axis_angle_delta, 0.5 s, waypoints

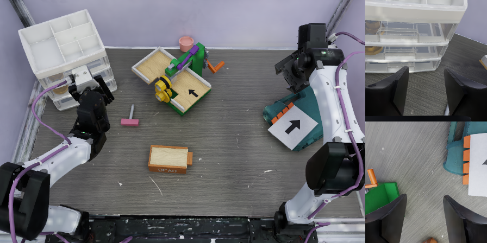R 414 -321 237, 53 -19 -82, -75 -56 -35, 50. L 413 275 205, 94 32 -11, 33 -93 15, 48. Camera -153 4 980, 49 -1 -87, -1 -100 0

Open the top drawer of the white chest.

right position: 0.0 0.0 0.0; rotation: 0.91 0.33 -0.26 0.1
left position: 2.3 5.0 -4.1; rotation: 0.75 0.30 0.59 10.0; gripper: 4.8
